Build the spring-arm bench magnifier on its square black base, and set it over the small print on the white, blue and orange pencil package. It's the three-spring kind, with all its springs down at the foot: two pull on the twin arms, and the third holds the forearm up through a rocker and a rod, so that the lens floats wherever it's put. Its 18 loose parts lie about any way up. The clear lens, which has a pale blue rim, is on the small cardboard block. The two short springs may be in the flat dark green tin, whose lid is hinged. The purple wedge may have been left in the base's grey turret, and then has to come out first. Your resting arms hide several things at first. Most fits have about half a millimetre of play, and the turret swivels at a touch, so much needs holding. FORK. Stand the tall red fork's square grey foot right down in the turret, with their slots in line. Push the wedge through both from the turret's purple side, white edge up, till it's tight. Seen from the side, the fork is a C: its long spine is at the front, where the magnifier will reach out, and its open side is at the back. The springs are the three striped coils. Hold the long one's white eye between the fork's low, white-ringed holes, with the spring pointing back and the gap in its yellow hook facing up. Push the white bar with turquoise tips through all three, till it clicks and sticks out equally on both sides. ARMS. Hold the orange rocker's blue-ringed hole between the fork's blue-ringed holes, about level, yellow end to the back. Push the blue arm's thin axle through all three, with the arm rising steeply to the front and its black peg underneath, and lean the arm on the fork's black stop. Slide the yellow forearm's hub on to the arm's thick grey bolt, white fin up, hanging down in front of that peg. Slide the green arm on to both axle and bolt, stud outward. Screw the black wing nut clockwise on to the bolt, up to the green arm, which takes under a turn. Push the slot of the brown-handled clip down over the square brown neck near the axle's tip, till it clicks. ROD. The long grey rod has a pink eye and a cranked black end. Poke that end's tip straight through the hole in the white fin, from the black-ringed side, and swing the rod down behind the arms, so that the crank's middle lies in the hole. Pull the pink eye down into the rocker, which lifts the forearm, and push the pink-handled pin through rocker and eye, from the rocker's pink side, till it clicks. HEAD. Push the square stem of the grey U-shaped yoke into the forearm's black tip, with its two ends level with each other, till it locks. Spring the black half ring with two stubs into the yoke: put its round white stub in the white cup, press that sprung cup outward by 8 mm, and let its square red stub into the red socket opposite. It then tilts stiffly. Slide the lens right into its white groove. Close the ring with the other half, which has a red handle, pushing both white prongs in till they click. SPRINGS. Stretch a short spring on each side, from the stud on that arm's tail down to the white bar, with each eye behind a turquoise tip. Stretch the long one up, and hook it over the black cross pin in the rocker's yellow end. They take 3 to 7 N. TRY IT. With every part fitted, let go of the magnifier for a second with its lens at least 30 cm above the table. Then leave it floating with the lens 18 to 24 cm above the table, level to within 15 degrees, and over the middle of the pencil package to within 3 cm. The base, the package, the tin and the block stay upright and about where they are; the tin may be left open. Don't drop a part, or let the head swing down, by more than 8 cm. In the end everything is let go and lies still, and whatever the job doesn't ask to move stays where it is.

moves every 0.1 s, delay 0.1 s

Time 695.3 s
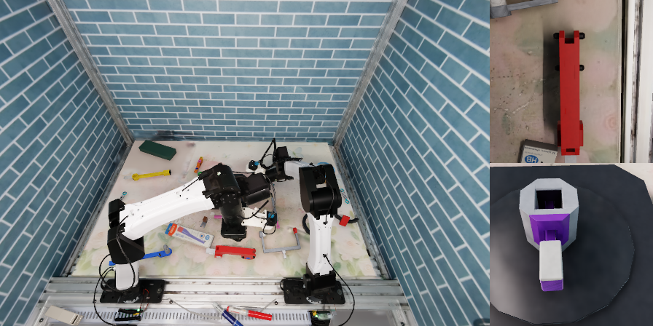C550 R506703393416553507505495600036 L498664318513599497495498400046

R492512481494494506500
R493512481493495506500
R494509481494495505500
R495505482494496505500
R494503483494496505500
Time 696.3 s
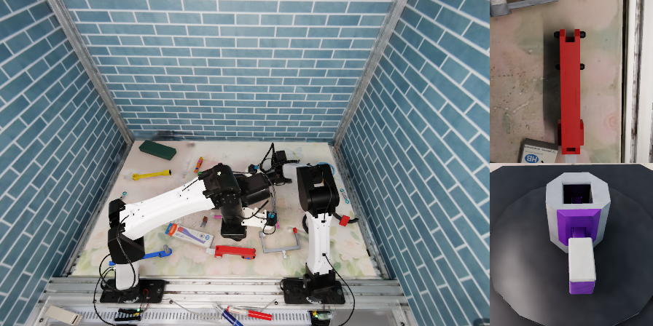C550 R504707389413550501501499600036 L498664318513599497495498400046

R499500497
hold
hold
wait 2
R497495502498500499500
R493490503497500498500
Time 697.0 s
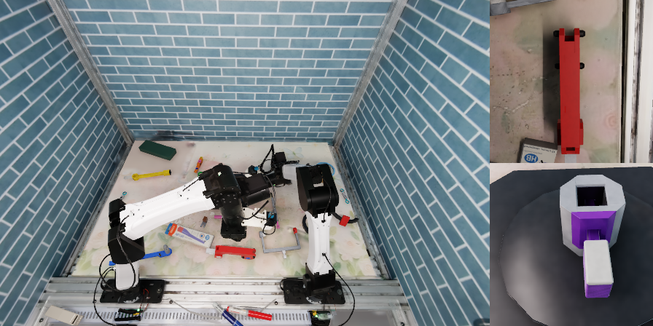C550 R503707388412548499500501600036 L497664318513599497495497400046

R489484509499499498500
R486479516502499499500
R491484515
R497493509
R501499505
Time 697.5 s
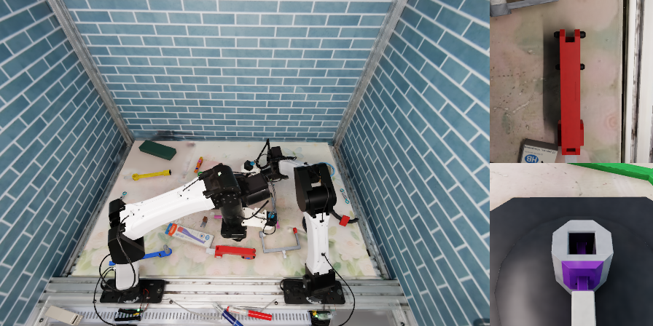C550 R499701390412548497497500600036 L498664318513599497495497400046

R501500505
R501500506
R501500506
R501499506
R501499506
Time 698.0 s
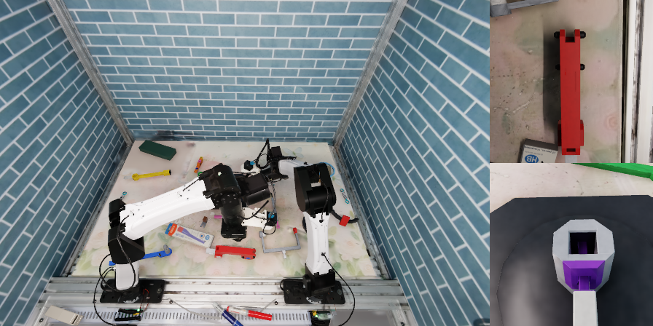C550 R499701390412548496497502600036 L498664318513599497495498400046

R502500505
R502501503
R502502501
R501501501
hold
